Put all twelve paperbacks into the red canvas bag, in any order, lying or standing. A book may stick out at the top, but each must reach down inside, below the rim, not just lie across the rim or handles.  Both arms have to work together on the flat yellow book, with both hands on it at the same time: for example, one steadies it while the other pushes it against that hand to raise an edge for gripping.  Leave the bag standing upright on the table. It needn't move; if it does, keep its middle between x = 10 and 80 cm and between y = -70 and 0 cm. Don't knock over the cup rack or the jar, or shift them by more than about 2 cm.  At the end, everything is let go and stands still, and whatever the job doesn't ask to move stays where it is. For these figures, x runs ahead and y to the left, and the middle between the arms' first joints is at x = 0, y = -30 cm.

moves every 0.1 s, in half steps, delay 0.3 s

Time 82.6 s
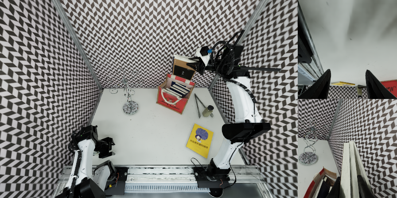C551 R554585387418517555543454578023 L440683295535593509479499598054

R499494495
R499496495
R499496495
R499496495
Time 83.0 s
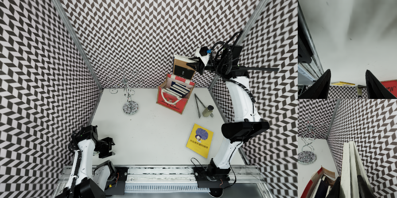C551 R555585388419517556544454577023 L440683295535593509479499598054

R499496495
R499496495
R499496495
R499510509493508500490
R498526522487514502490
R500546528480518502490
R499564529476518504490
R489580526471516501490
R483578517471516499490
R477554507477514496490
R475552506480510495490
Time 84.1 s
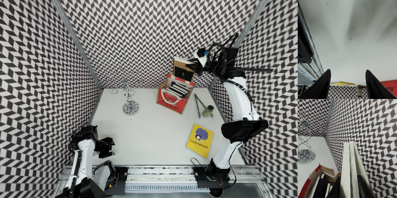C551 R555592392423522560549459577023 L440683295535593509479499598054

R480552509483508494490
R486560515483508494490
R496566519483506497490
R499574521485504498490
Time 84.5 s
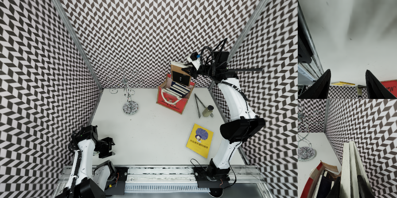C551 R552599394426528561551463578022 L440683295535593509479499598054

R503576523487504499490
R505568522491502499490
R508556519
R507550516497498501490
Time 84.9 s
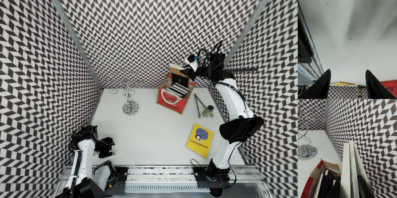C551 R551605395427531561551466579022 L440683295535593509479499598054

R507548511
R511548509492498502490
R511548509493500500490
R511548509489502498490
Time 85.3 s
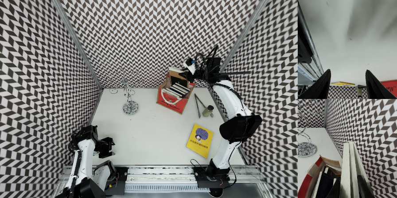C551 R550610397427532560551467579023 L440683295535593509479499598054

R511548509489504498490
R511548509488504497490
R511548509488504497490
R511548509488504497490
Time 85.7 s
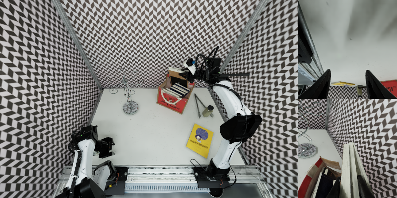C551 R550610397425530559549466580022 L440683295535593509479499598054

R511546509488504497490
R511544509488504497490
R509544508488504497490
R509542508488504497490
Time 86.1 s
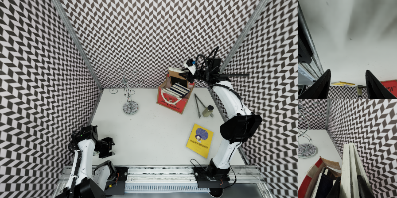C551 R550610397424529559549466580022 L440683295535593509479499598054

R509540508486506496490
R509540508486506496490
R509538508486506496490
R509538508485506498490
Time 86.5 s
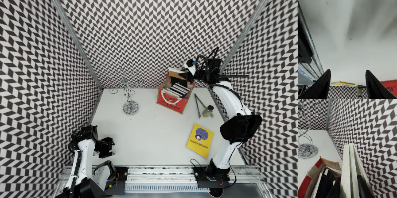C551 R550611396424528558548465580022 L440683295535593509479499598054

R509536508485506498490
R509536508487506499490
R509534508487506499490
R509534508487506499490
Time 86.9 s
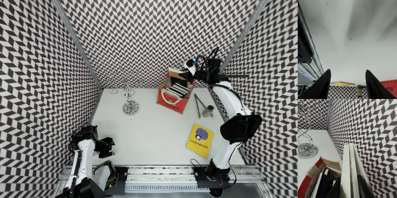C551 R550611396424528558548464580022 L440683295535593509479499598054

R509534508487506499490
R508534507487506499490
R508534507487506499490
R509534508487506499490
R509534508487506499490
R509534508487506499490
R508534507487506499490
R508532507487506499490
R509534508487506499518 L500500500500500500540
R509534508487506499518 L500500500500500500540
R509532508487506499515 L500500500500500500520
R493496496 L504502493
R485488486495496504500 L505502491
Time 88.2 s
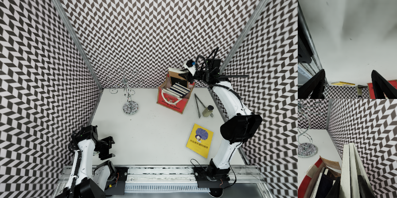C551 R551614397425530559549465580031 L440683295534593509479498598082

R485486486497496505500 L504502493
R484484488497496505500 L502502492
R484484488500496504500 L502502492
R486484489500496504500 L502502492
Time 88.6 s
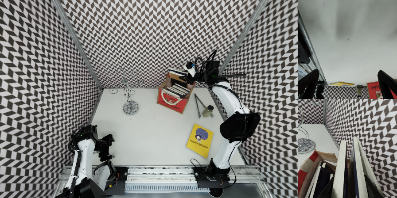C551 R554617399428534560551467580039 L440683296534593510479497598092

R489482491 L504502493
R492482493 L504502493
R492482493503496502500 L504502493
R494482494506496501500 L504502493
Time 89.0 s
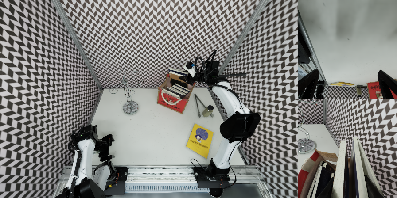C551 R554618399428535560552469580039 L440683296534593510479497598092

R493482496506496501500 L504502493
R495482497507496500500 L504502493
R495482497507496500500 L502502492
R495482497509496501500 L502502492
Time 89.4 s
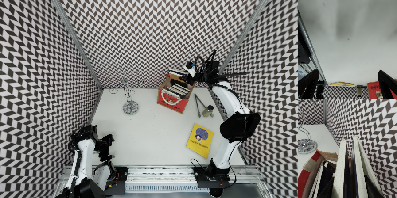C551 R554618398428535559552471580039 L440683296534593510479497598092

R496482500509496501500 L504502493
R496482500509498501500 L504502493
R496482500509498501500 L504502493
R496484500509498501500 L502502492
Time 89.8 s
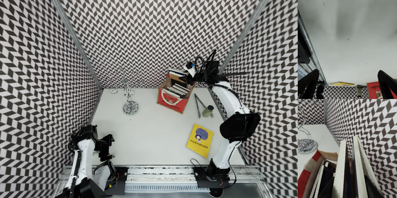C551 R553618398428536559552472581039 L440683296534593510479497598092

R496484500509498501500 L504502493
R496484500509498501500 L504502493
R497484498506498501500 L504502493
R497486498506498501500 L501502494
R499490497 L501502494
R501494498 L504502493
R502498497 L504502493
R502500497 L504502493
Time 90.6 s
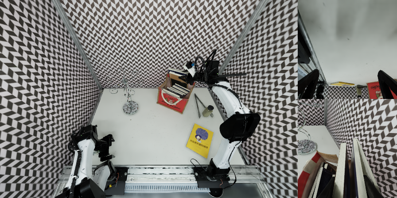C551 R553617398427533559551469580039 L440683296534593510479497598092

R502500497 L504502493
R502500497 L504502493
R502500497 L502502492
R502500497 L501502494
R502500497 L502502492
R502500497 L504502493
L504502493
L504502493
R502506501 L504502493
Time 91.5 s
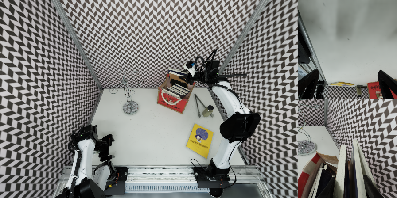C551 R553616398426533559551469580039 L440683296534593510479497598092

R502508504 L504502493
R502510504 L504502493
R504496481496500500500 L516496528501500498500
R505484461491500499500 L526492565504500498500
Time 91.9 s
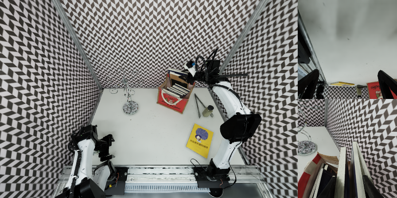C551 R553615398426532559551469580039 L440683296534593510479497598092

R514452438491498499500 L552484585519528495500
R524422428491498499500 L562474610538552495500
R544416412481504505500 L571464622560568494500
R561428399466508510500 L580460623567574489500
R578484390446518516500 L587462615569576486500
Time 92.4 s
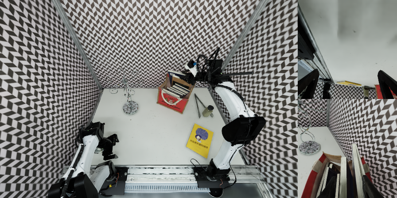C551 R553611392426534558550470581039 L447684296538593497491506599092

R584526392432524520500 L595462610570578481500
R582570398423528524500 L603460608571580479500
R580592406417530525500 L610456608573582476500
R578610414416532527500 L617454605575582473500
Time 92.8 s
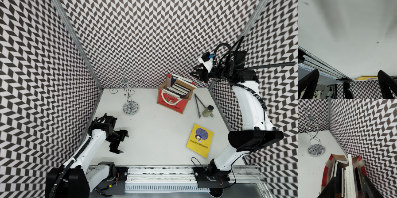C551 R563595377429535561556477579039 L459683303541591496531490595092

R576614415419534526500 L622454604576582471500
R576620413422536525500 L630452599575582468500
R574616411426538526500 L635450597576582466500
R572618415430540523500 L640450593576582462500
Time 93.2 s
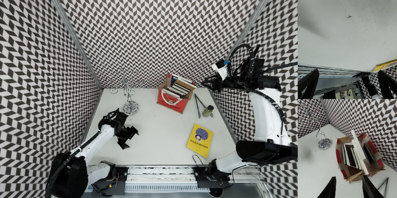C551 R577604362436548560570507571039 L474682309546588494565471570092

R573620418432542520500 L642448590576584459500
R572626419433542518500 L645448585575584456500
R572628422434544516500 L647448581576584455500
R571632424435544515500 L650448576575584452500
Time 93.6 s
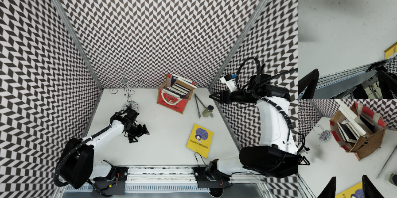C551 R590619349442560555581534548039 L490681313552585491583453531092

R570632426436546513500 L651448572574584451500
R569634427438546510500 L653450568575584449500
R568634429439546508500 L651450563574584446500
R566638437443544505500 L650452557572584445500
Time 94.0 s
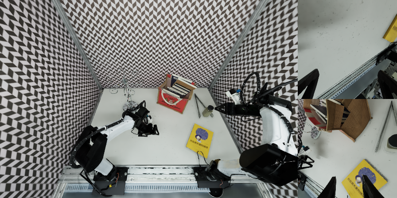C551 R603637338450571550585549516039 L506681317557581485580441485092

R564640443446544505500 L649454555571584444500
R555650451450542505500 L647458551570584442500
R549658457454540507500 L643460546568584441500
R530652474464530506500 L636466537566584441500
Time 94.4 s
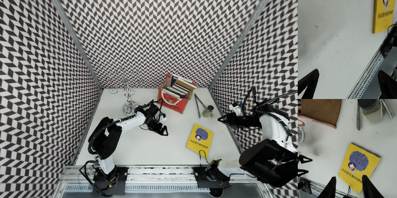C551 R613657328458581541584552483039 L524681321561576478556439444092

R514640488473522507500 L633470531566584441500
R498614496483512506500 L629478526564584440500
R488592497487506506500 L626484520563584442500
R484566495490502505500 L620486518562582439500
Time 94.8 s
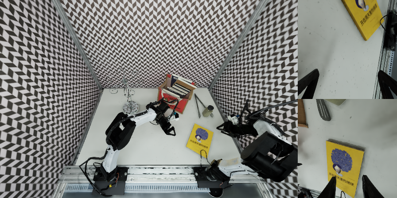C551 R618678322462587532578549460039 L540682324563571470518449416092

R486552489489502507500 L615486518562578439500
R488542486488502509500 L612502516556566442500
R487540483485502510500 L608520514549554445500
R485536479484502511500 L586536505532536458500
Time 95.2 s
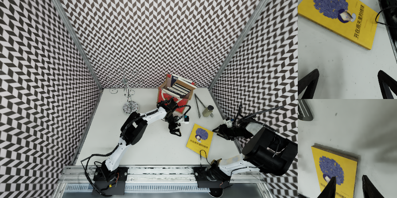C551 R618690323463587532577548457039 L555685325562568461475470408092

R483536478484502511500 L567540501519520469500
R482532475484502511500 L554512507513510471500
R482528475484502511500 L551482519514506469500
R482524475484500511500 L544480520512504472500
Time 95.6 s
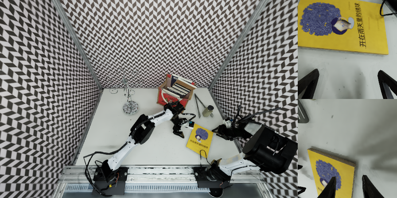C551 R618692324464588532577547457039 L565695324559567456451487414092

R482524475484500511500 L543480519512504472500
R482524475484502511500 L541482517511504474500
R482524475484502511500 L541482517511504474500
R483520478485502510500 L537482515510504476500
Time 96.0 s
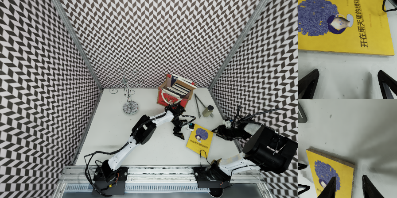C551 R618693324464588532577547457039 L566697323560567456449489415092

R487512483489500507500 L534482513510504480500
R492504490494500506500 L528480512510502483500
R496500495 L522480513508502486500
L514484511506500490500
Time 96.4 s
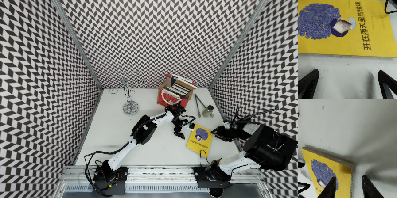C551 R617696322461588528575548454039 L568697324563564456448492415092

L507488509503500495500
L501496505
R502498504
R502498504
